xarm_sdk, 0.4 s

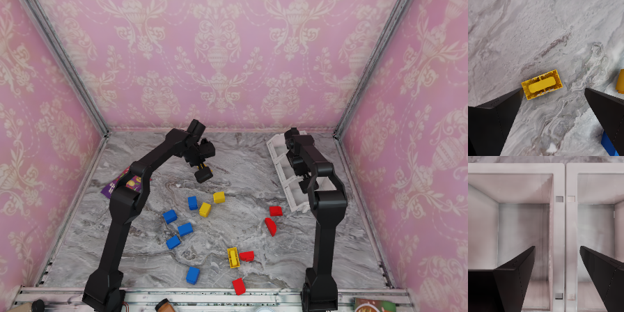R 432 -347 54, 7 -37 -93, -98 -21 1, 59. L 477 62 60, 19 -26 -95, -90 -42 -7, 81. Camera -121 -64 880, 63 0 -78, 1 -100 0
right.set_servo_cartesian([431.9, -346.8, 53.7, 179.1, -22.0, -77.7])
right.set_gripper_position(581)
left.set_servo_cartesian([477.2, 61.9, 60.4, -175.9, -18.5, -66.2])
left.set_gripper_position(799)

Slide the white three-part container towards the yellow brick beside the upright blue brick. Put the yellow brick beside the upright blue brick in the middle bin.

right.set_servo_cartesian([432.1, -346.8, 53.9, 179.2, -22.0, -77.7])
right.set_gripper_position(595)
left.set_servo_cartesian([500.1, 61.1, 60.6, -180.6, -23.6, -40.3])
left.set_gripper_position(796)
